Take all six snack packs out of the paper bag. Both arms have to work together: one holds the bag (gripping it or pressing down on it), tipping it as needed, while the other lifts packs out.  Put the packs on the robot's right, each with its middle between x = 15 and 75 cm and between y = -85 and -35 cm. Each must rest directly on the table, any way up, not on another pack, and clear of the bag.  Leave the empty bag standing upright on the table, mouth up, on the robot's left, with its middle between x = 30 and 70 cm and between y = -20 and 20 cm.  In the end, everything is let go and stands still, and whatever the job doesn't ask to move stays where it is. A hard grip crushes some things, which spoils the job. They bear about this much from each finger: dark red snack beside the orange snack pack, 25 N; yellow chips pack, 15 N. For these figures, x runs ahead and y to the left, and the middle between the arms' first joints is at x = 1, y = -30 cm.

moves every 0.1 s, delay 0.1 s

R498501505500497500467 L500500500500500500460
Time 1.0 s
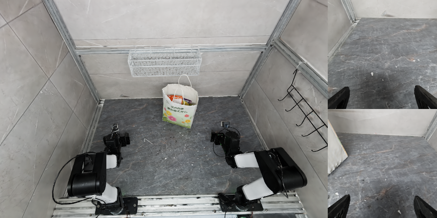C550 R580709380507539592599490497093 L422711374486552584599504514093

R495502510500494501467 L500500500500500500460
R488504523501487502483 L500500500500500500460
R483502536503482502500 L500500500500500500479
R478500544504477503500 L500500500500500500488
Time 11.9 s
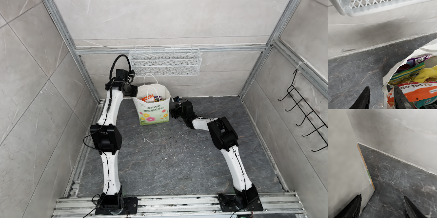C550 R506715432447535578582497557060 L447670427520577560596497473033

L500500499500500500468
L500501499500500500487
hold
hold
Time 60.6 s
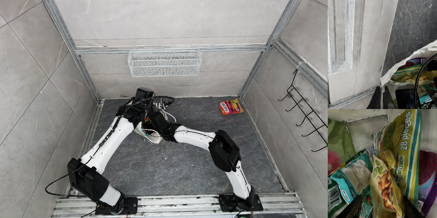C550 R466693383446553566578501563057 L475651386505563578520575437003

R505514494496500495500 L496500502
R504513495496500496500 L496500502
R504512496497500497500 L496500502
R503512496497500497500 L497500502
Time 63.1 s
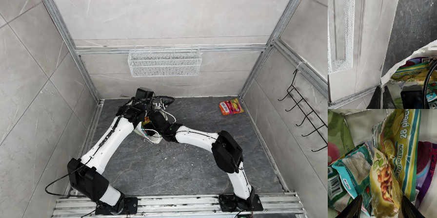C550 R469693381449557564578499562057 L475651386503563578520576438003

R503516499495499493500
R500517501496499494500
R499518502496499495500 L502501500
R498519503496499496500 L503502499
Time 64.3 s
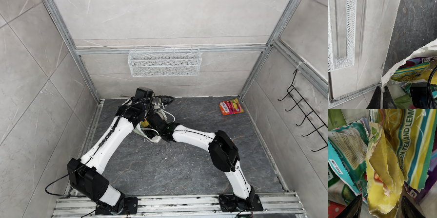C550 R469700378455567558577497564057 L473650387501562578521577439003

R492495515504500505500 L504502499
R492494512504499505500 L503501500
R493491510504499505500 L502500500
R495490508503500504500 L502500500
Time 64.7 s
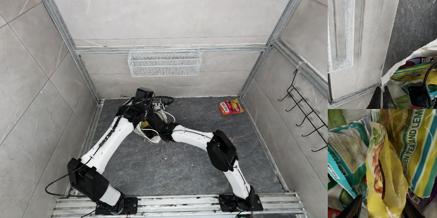C550 R468702379454568558576497564057 L474651387501562578520576439003

R495490507503500504500
R496490505503500503500
R496490503503500503500
R496490501502499503500
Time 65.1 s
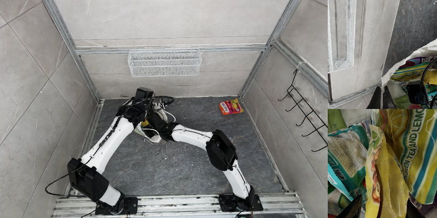C550 R468702381453567558577498564057 L474651387502562579521577439003

R496491501502499502500
R497492501 L500502498
R497492501 L500502498
R497492501 L500502498
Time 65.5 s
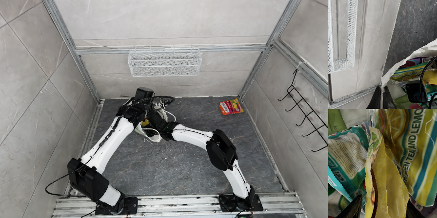C550 R468702382453566559577498564057 L474650387503561579521577440003

R497492501 L500502498
R497492501 L500502498
R497493500 L500503498
R498494500 L500503499
R498494500 L500504499
R498495500 L500504499
R498495500 L500504499
R498495500 L500504499
R498495500 L500504499
R498495500 L500504499
R498495500 L500504499
R499496500 L500503499
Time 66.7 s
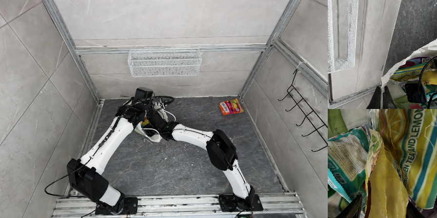C550 R468701382453565559577498564057 L474650387503561579521577440003

R499497500 L500503499
R499497500 L500503500
R500498499 L499503500
R500498499 L499502500
L500502500
L500502500
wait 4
R501499500500501500495
R501499500500501500495
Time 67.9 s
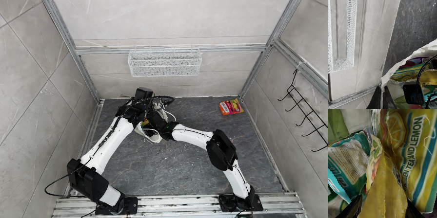C550 R467700382452565559577498564056 L474650387503562579521576439003

R501499500500501500495
R502499501500501500495
R502499501500501500495
R503500502500501500495
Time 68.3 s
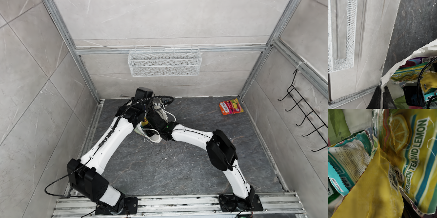C550 R467700381452565559576498565049 L474650387503562579522576439003

R503500502500501500495
R502500502500501500495
R502499502500500500495
R502499501500500500495
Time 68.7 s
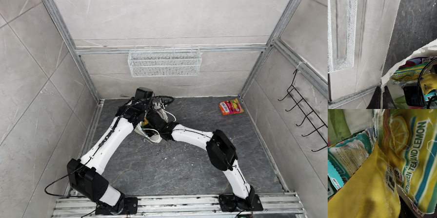C550 R467700381452565559576498565043 L474650387503562579522576439003

R502500501500500500495
R502500501500500500495
R502500501500500500495
R502500501500500500508
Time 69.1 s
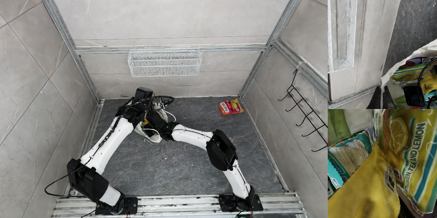C550 R467700381452565559576498565040 L474650387503562579522576439003

hold
hold
hold
R501498498500501501500
R502495497501501502500
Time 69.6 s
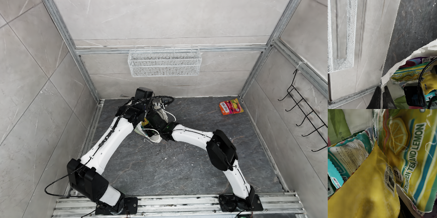C550 R467700381451565559576498565040 L474650387503562579521576439003

R506490493501502505500
R508486491502504508500
R510481490502506511500
R510477490503507513500
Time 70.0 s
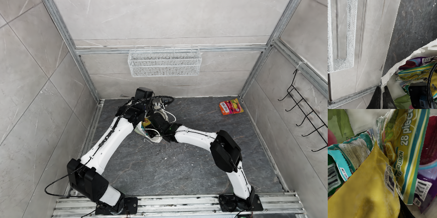C550 R470698378449562559577502564040 L474650387503562579522576439003

R510474488504507514500
R510471486505506514500
R509468484505506513500
R509466485505506513500
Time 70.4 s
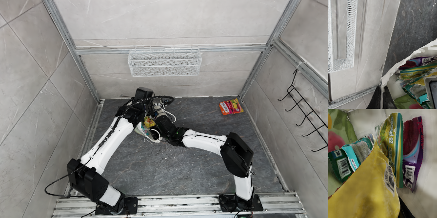C550 R475692373446556563579509561040 L474650387503562579521576439003

R506471489504505511500
R505478493503505509500
R501488498502504505500
R499496500501503503500
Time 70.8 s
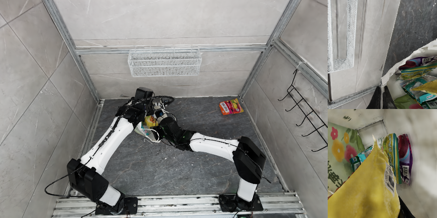C550 R478683369443549566580515558040 L474650387503562579521576439003

R498500501501502501500
R498500501
R498500501
R497500501
R497500501
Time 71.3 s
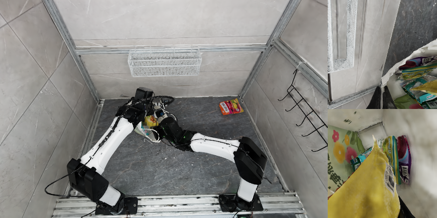C550 R479682369443548567580516558040 L474650387503562579521576439003

R498501501
R499502502
R499503502
R499503501
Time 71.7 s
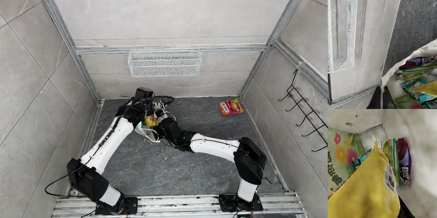C550 R478682369443547568581516557040 L474650387503562579521576439003

R499503501
R499504500
R502500498500500500500
R505497495
R512489487501499502500
R519480480502499503500
R527465472504498505500
R529451469507497507500
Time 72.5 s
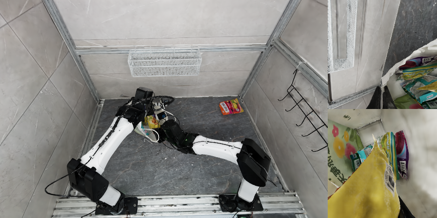C550 R483681365443547567580516558040 L474650387503562579521577439003

R534449466508495506500
R536453465507494504500
R538460463506494501500
R539467460504493499500
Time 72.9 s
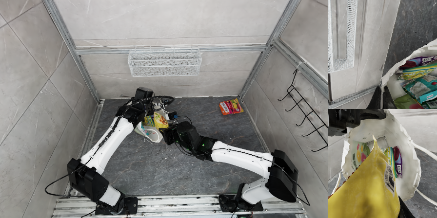C550 R493665356438537569578518560040 L474650387503562579521577439003

R539479463502494496500
R539489468500495494500
R533498476499496492500
R536508486499496489500
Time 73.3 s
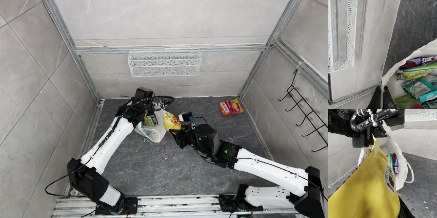C550 R505653347435531569575517563040 L474650387503562579521577439003

R541513496500496487500
R541516500500497486500
R538518508501496484500
R533521512501494483500
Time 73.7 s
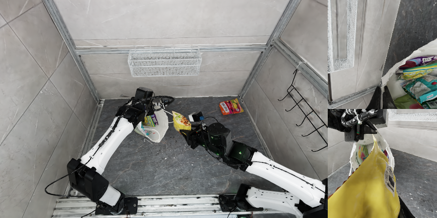C550 R517653347438535570577510563040 L474650387503562579521577439003

R531524517501493482500
R527526521502492481500
R520527522503491481500
R516529526503491480500
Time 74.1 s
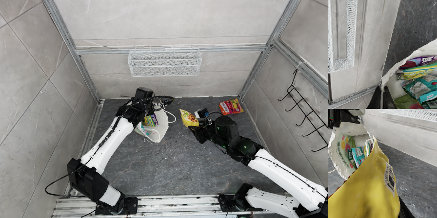C550 R528658356445542572578496563040 L474650387503562579521577439003

R516526527503491481500
R516521529504491481500
R517515531506491482500
R516512532507491483500
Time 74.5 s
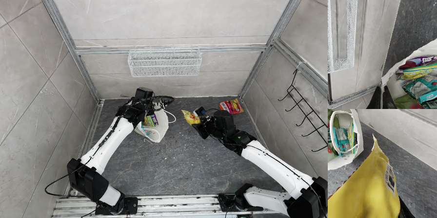C550 R534669367452552571573480565040 L474650387503562579521577439003

R516512532507491483500
R516512533507491483500
R516510535508491483500
R517510536508492484500
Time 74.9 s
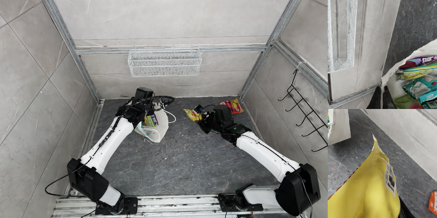C550 R541676378459557571566465567040 L474650387503562579521577439003

R517510536508492484500
R517511536508493483500
R518511537508493483500
R519511538508494483500
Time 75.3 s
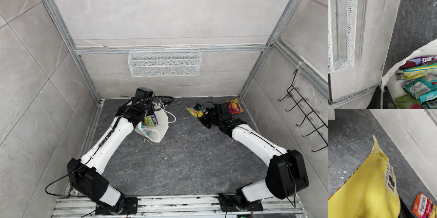C550 R547683389466560572555451567040 L474650387503562579521577439003

R515505528506495487500
R516506529506496487500
R517507531506495487500
R521512538507496485500
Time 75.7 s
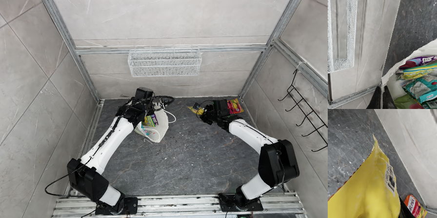C550 R551687398471561574545440566040 L474650387503562579521577439003

R518511528505497488500
R518511528505497487500
R518509531505496486500
R522510539506496484500
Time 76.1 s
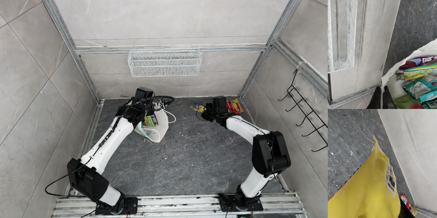C550 R556693407477561576536433565040 L474650387503562579521577439003

R519510530505497487500
R520512528504497487500
R519513530505496486500
R522513538506496484500
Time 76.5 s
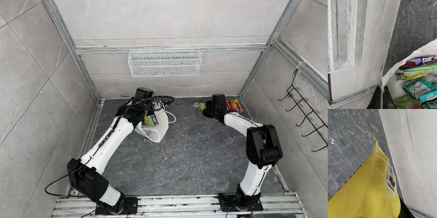C550 R561697417483560578525426562040 L474650387503562579521577439003

R519512529504497487500
R520513528504497486500
R520512530504497486500
R523515537505497484500
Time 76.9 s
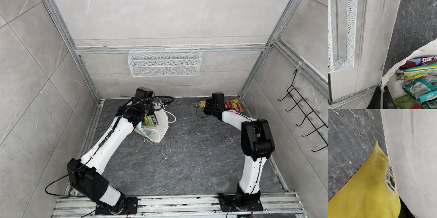C550 R566702427489558581513420559040 L474650387503562579521577439003

R520513527503498488500
R519519525503498488500
R516520524503498489500
R514518525503498491500
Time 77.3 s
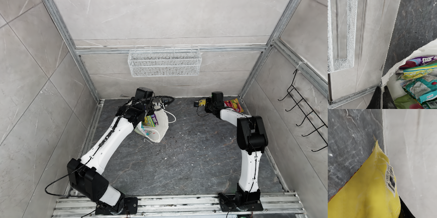C550 R571708436495556583503417556040 L474650387503562579521577439003

R512522519501498494500
R510520513501499496500
R507518511
R506514509
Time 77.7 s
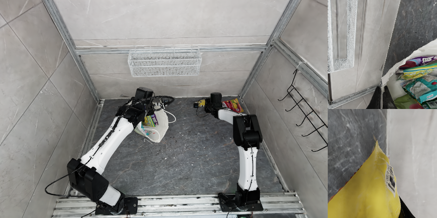C550 R573714441497555584497416554040 L474650387503562579521577439003

R505513507
R505511506
R506511506
R506512505
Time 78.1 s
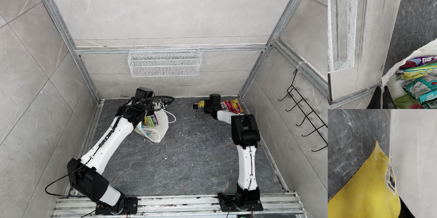C550 R573718442497554584496416554040 L474650387503562579521577439003

R506512504
R505511503
R506511503
R506509502
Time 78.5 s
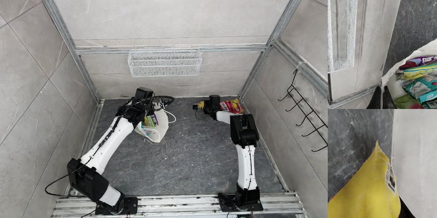C550 R573720443497553585496415553040 L474650387503562579521577439003

R506509502
R506508501
R506507501
R506508501
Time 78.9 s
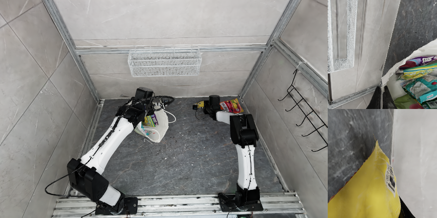C550 R573720443497553585496415553040 L474650387503562579521577439003

R506508501
R505507501
R502504500
hold
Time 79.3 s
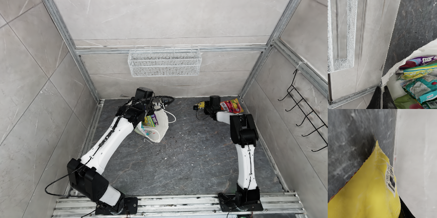C550 R575722443498553585496415553040 L474650387503562579521577439003

hold
hold
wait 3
R499501499499499500522
R499502499499499500522
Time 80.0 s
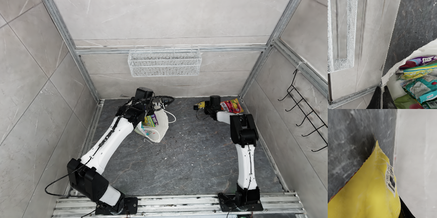C550 R575722444498553584496416553044 L474650387503562579521577439003

R499503499499499500513
R499504499
R500505497
R499507494498500500500
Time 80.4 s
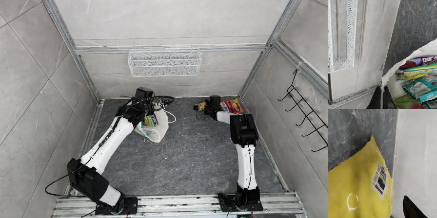C550 R575722443498554584496416554062 L474650387503562579521577439003

R500507482494500500500
R500507469490500500500
R499504456487500501500
R497494448486500502500
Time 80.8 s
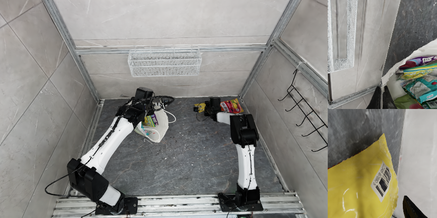C550 R575725440498557582495418557062 L474650387503562579521577439003

R497493455488501503500
R492485458491501506500
R485478460493501509500
R481474459495500511500
